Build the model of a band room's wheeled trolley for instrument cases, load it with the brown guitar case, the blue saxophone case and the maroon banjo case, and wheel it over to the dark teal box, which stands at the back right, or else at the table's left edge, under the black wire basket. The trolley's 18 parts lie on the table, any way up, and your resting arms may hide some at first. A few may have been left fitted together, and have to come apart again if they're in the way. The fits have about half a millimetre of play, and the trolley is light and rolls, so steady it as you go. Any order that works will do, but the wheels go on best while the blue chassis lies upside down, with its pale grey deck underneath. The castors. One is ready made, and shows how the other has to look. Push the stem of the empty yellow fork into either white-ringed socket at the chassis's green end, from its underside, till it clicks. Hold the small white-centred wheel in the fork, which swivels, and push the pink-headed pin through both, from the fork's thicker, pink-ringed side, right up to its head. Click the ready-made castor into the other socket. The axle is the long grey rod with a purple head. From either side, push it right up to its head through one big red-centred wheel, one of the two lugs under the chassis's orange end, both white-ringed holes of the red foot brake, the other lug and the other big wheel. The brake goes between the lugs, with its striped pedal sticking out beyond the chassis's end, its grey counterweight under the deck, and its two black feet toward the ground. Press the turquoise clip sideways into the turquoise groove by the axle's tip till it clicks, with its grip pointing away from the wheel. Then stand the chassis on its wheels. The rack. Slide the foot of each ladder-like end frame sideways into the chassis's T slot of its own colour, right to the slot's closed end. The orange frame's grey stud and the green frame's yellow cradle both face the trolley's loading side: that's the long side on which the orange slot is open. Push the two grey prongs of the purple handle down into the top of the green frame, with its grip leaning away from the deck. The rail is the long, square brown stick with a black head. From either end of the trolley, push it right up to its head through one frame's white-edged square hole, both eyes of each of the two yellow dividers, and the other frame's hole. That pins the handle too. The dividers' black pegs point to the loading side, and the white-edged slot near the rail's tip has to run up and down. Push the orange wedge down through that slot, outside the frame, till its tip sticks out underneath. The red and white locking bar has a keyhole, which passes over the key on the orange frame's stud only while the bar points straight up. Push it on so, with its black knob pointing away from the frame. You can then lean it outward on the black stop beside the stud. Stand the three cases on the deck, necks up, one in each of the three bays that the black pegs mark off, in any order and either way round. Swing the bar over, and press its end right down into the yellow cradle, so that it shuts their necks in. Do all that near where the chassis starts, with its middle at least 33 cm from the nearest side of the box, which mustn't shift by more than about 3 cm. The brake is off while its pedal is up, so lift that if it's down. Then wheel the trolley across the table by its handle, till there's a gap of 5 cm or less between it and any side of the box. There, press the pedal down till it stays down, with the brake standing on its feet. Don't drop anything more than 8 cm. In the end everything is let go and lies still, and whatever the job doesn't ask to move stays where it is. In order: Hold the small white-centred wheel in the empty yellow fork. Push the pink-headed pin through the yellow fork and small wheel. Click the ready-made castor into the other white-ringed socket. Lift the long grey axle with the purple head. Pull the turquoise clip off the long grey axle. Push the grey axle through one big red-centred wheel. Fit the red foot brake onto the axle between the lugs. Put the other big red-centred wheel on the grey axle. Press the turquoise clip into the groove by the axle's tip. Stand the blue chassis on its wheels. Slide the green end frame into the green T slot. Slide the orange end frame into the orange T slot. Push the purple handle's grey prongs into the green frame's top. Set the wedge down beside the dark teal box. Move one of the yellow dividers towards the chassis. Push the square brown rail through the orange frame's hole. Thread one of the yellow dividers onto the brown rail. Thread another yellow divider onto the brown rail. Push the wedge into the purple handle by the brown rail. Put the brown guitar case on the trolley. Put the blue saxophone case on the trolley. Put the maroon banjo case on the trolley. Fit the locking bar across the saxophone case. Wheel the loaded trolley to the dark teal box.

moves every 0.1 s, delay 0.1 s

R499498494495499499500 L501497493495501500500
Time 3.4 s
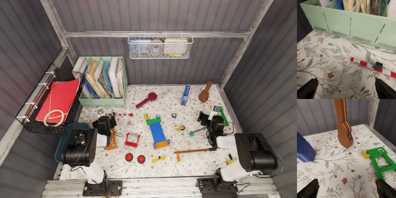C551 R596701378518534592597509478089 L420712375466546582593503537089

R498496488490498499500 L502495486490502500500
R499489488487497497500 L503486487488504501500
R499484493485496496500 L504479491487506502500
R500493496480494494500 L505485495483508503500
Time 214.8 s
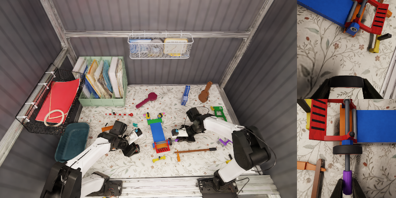C551 R542713336447584490482500598013 L480708322559580510546476415047

L524491527527515482490
L524494527525514482490
L522497524523513483490
L520498520521512483490
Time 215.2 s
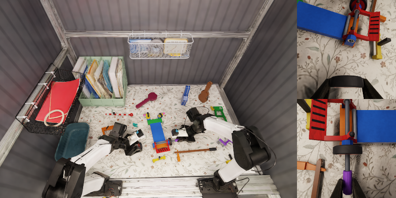C551 R542713336447584490482500598013 L484710325569572513535483408047

L519495518521511483490
L517493517521511484490
L516491515520510485490
L514491514519508486490
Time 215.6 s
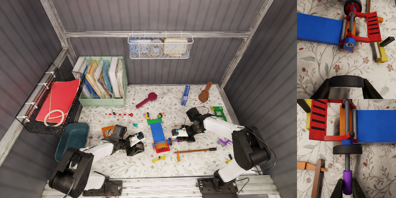C551 R542713336447584490482500598013 L488715326578562513525489404047

L515491513517507488490
L516492513515505489490
L514489513513504491490
L514488510511503492490
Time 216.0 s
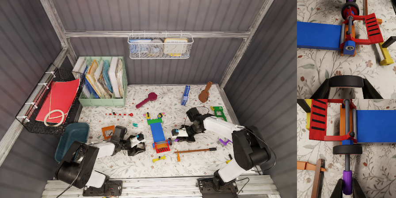C551 R542713336447584490482500598013 L490717328582556514521494402047

L514488507509503493490
L515490504507503494490
L514492503505503495490
L514493503504503495490
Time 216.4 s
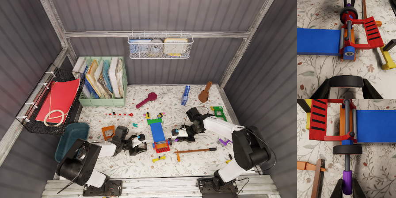C551 R542713336447584490482500598013 L492717328583554514519497402047

L511493505504502496490
L509492507505501496490
L507490509506500496490
L507489510506500496490
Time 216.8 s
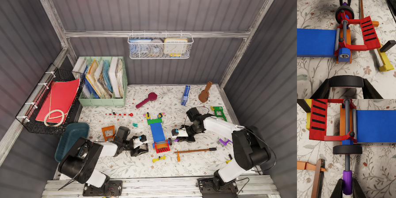C551 R542713336447584490482500598013 L494717326583554511517495402047

L506490509506500496490
L506490509507500496490
L505491509506500496490
L504493507505501497490
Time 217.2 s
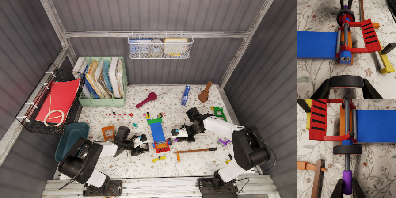C551 R542713336447584490482500598013 L495716328584552513517497402047

L503495504503501498490
L502496502
L501497501
L501497500
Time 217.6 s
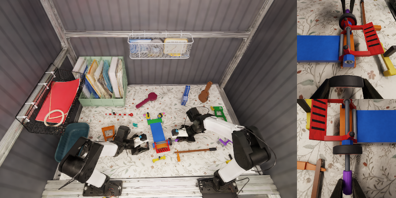C551 R542713336447584490482500598013 L495715329585551514517499401047

L501498500
hold
hold
hold
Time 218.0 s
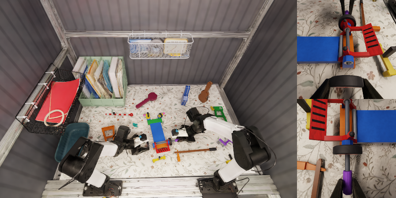C551 R542713336447584490482500598013 L495715329585550514517499401047

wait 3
L502499502500498500490
L504498504500497500490
L508498504501496499490
L509499505501496500490
L506501505500496500490
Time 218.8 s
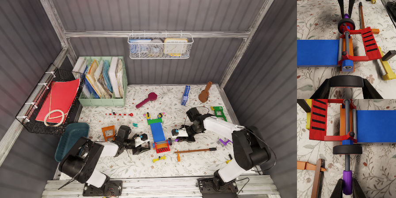C551 R542713336447584490482500598013 L498713329586549514516500401047

L504503503499496501490
L504504502499496502490
L505504501499496502490
L505504502499497502490
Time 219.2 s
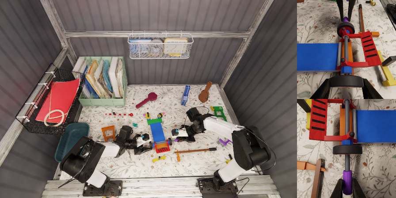C551 R542713336447584490482500598013 L500713328586548514516500401047

L504505503499497502490
L502504504500497501490
L502502504501497501490
L502501504
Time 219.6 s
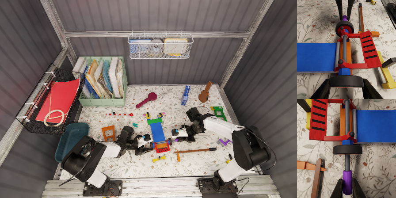C551 R542713336447585491482500598013 L501714328586549514517498401047

L501501504
L501501503
L500501503
L500501502
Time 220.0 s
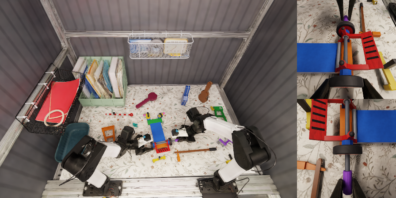C551 R542713336447585491482500598013 L501714328586550515518499402047

hold
hold
hold
hold
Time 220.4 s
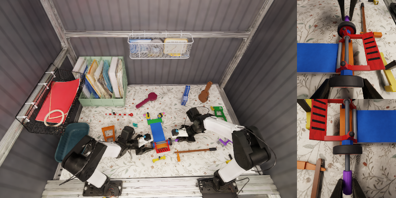C551 R542713336447585491482500598013 L501714329585550516519499402047

hold
hold
hold
R499500500
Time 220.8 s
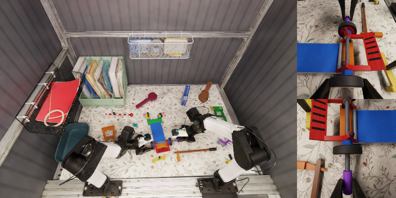C551 R542713336447585491482500598013 L501714329585550517519500402047

R497500500499501500490
R495500500
R494500500
R493500500498501501490
R491500500
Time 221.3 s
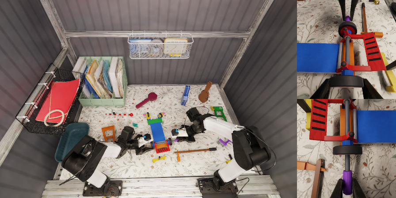C551 R542713336447585490482500598013 L501714329585550517519500402047

R490500500
R488500501
R487500500
R486500500
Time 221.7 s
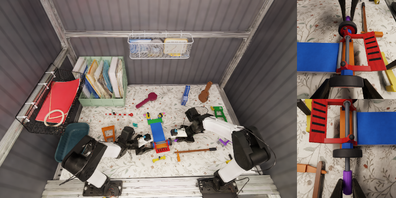C551 R540713336448585490483501598013 L501715329585550517519500402047

R488501500
R488501500
R487501499
R488501499
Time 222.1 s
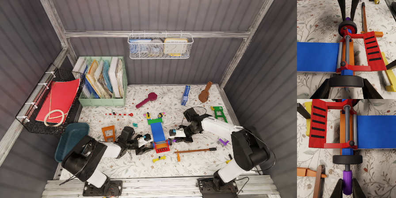C551 R538713335448585490483501599013 L501715329585550517519500402047

R490501500
R493501500
R494501501
R494501501
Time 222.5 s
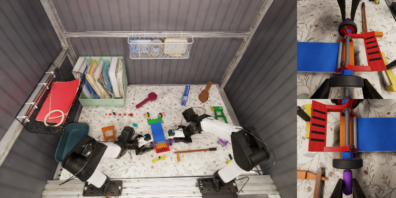C551 R537713335448585490483501599013 L501715329585550517519500402047

R494501501
R494501501
R496501501
R497500501
R498500501
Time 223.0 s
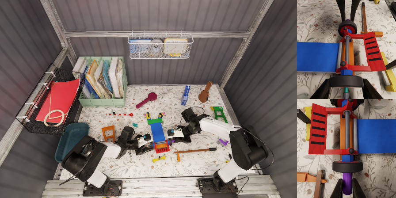C551 R536714335447584489483502599013 L501715329585550517519500402047

R499499501
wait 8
R498499502501500502490
R496499503
R496499501
R496500500
R496500499
R496500499
R497500499
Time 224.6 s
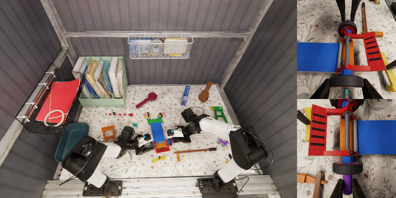C551 R536714335447584489483502598013 L501715329585550517520500402047

R497500499
R497500499
R497500499
R497499499
R498499499
R498499499
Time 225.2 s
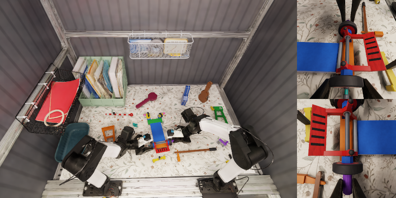C551 R535714335447584489483501599013 L501715329585550517520500402047

R498499499
R498499499
R498499499
R498499499
R498499499 L501499500500500500523
R498499499 L501499500500500500523
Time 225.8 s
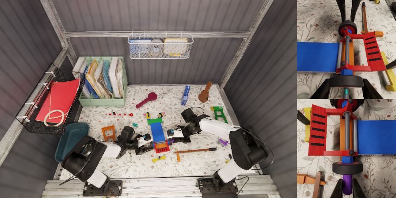C551 R535714335447584490483501599013 L501715329585550517520500402048

R498499499 L501499500500500500522
R502500497 L498500503
R504500496 L498501504
R504500496 L498500504
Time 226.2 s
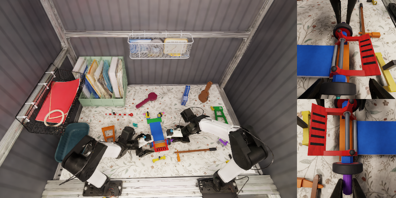C551 R534714336445583491484500599013 L502714328586549515518499402070

R504500496 L498500504
R503500496 L491499497497500502500
R503500496 L485498490494501504500
R503500497 L480489493494499503500
R502500497 L479480497495498502500
R501500498 L482480504494494501500
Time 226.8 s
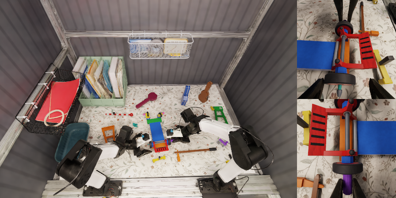C551 R534714335445583490483500599013 L497711328584552516521496402070

L484483508491492501500
L488492510486490502500
L490497513483488502500
L492499515481486502500
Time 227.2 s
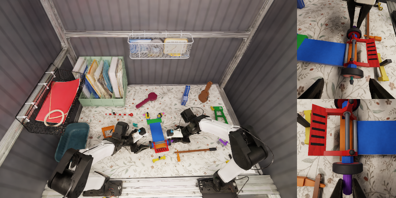C551 R534714335446583490483501599013 L494705332583553519529489405070

L491502517479484503500
L489504519478482503500
L487504520477481504500
L486504521477480504464
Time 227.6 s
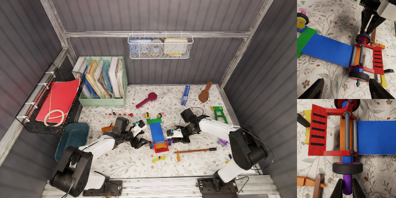C551 R534714335446583490483501598013 L492703338580557521541475412070

L485503521477479504464
L485503520477478503481
L484503519476477503500
L483503519476477503500
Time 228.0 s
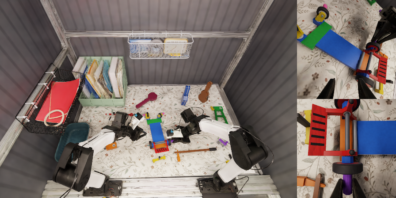C551 R534714335446583490483501598013 L489701346574563524558458430035

L483503520477477503500
L483505518477477503500
L484506516477477503500
L485509513476477503500
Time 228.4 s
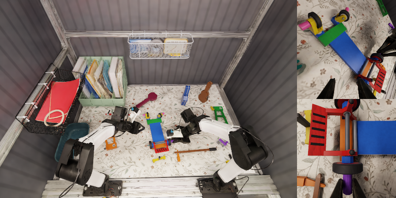C551 R534714335446583490483501598013 L486699352569568525569448450035

L486510512476477503500
L487512511476477503500
L487513510476477503500
L487514509476477503500
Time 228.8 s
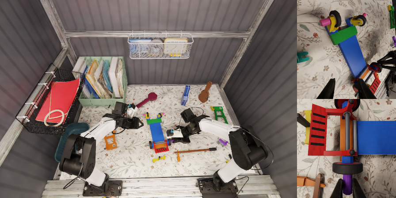C551 R534714335446583490483501598013 L484700357563574523578440480035

L486514509477477503500
L486513508477477504500
L486513507477477504500
L486513507478476505500
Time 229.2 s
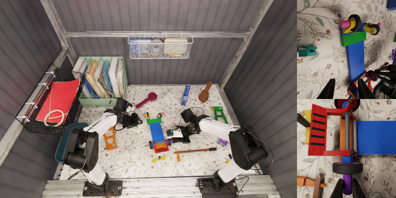C551 R534714335446583490483501598013 L482702360558579521580440505035

L485514506478476505500
L485515505478475505500
L484515505478475506500
L484515504478475506500
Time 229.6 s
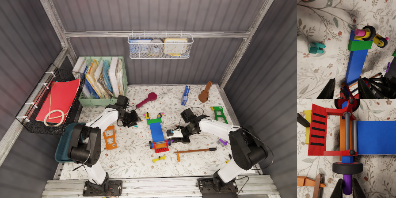C551 R534714335446583490483501598013 L480703363553583517577445532035

L484515504478475506500
L483515503478475507500
L483515501478474507500
L482515500478474508500
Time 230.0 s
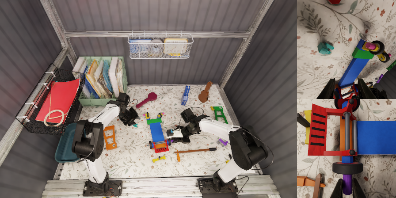C551 R534714335446583490483501598013 L478705366547587513568455558035

L482515499479474508500
L481515499479474508500
L481516498479474509500
L481516497479474509500
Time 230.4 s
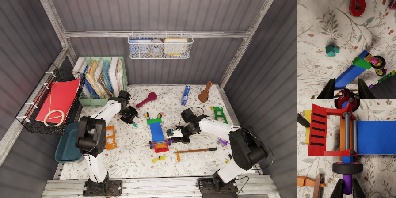C551 R534714335446583490483501598013 L475706369540591509552470580035

L481516497479474510500
L481515495480475510500
L481515494481475510500
L483513492484480509500
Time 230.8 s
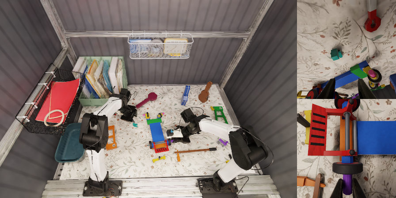C551 R534714335446583490483501598013 L473708371535594504533484593035

L484513493486483508500
L485512496487486508500
L486512497488487508500
L487512495490491507500
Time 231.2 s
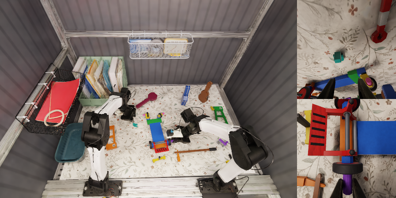C551 R534714335446583490483501598013 L471709372532595501522491597035

L489511491491494506500
L489510490493496505500
L490510491493497505500
L490510492494498505500
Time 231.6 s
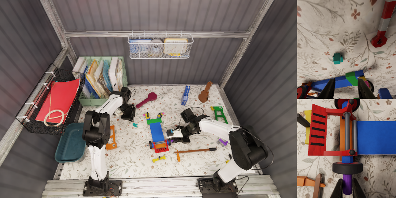C551 R534714335446583490483501598013 L471709373530595500517495598035

L490510492494498505500
L491509493495499504500
L494505495496499503500
L497502497
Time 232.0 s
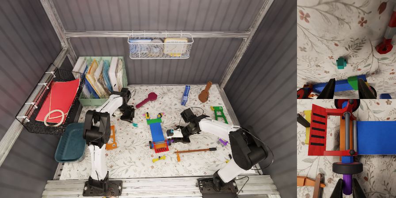C551 R534714335446583490483501598013 L468712371527596496515500599035

hold
hold
hold
hold
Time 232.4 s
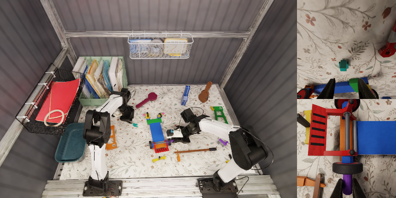C551 R534714335446583490483501598013 L468712371526597495515501599035

L503505502502499500500
L504512503503498500500
L506518501502498500500
L506521498
L507519497
L507516498
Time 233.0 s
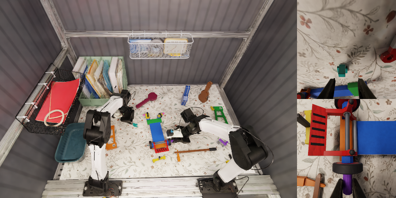C551 R534714335446583490483501598013 L468716371526597497512500599035

L506514497500501501500
L505513497
L504514495
L504515494499501500500
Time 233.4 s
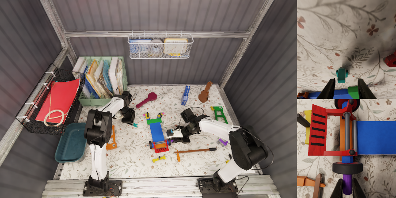C551 R534714335446583490483501598013 L469718371525597497512500599035

L504515494
L504513495499501500500
L504510495
L504507496
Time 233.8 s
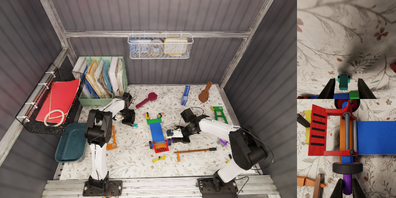C551 R534714335446583490483501598013 L469721370525597496512501599035

L504506496
L503506496
L504506496
L503505496
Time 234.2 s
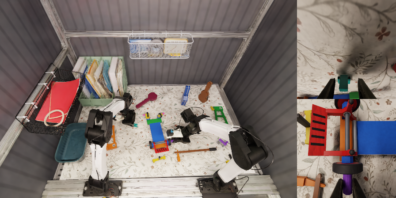C551 R534714335446583490483501598013 L470721369525597496513501599035

L502503498
hold
hold
hold
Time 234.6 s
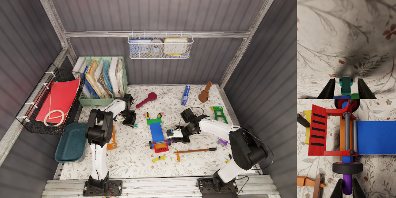C551 R534714335446583490483501598013 L470722369525597496513501599035

hold
hold
L500500500499500500466
L500500500499500500466
L500500500499500500487
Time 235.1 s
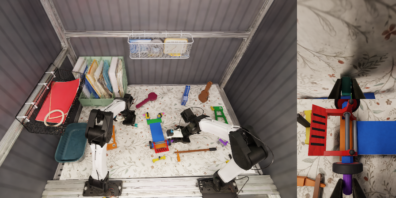C551 R534714335446583490483501598013 L470722369525597496513501599013

L500500500499500500489
L500500500499500500489
L500500500499500500489
hold
hold
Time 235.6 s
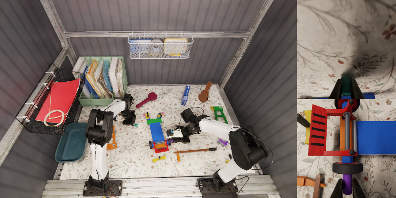C551 R534714335446583490483501598013 L470722369525597495513502599012

hold
hold
L500491499500501500490
L501483498500503499490
L502476499504507497490
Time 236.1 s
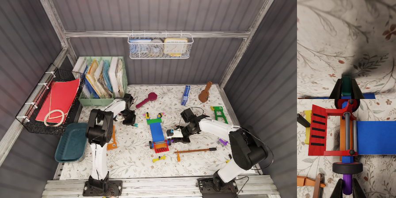C551 R534714335446583490483501598013 L470722368524597494513503599012

L503471502508510494490
L504472501513515492490
L505470500518519489490
L503474496520521489490
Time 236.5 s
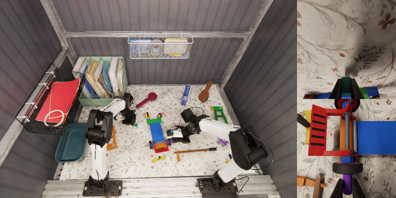C551 R534714335446583490483501598013 L471719367527596494522500598012

L502479496522522488490
L503483495523522489490
L504485495523522489490
L505483497524523489490
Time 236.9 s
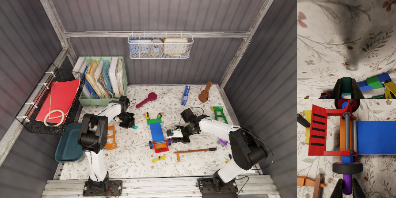C551 R534714335446583490483501598013 L470718361536593499541485590012

L506481500525523489490
L508480500526523489490
L510479500526523489490
L512478501527523489490
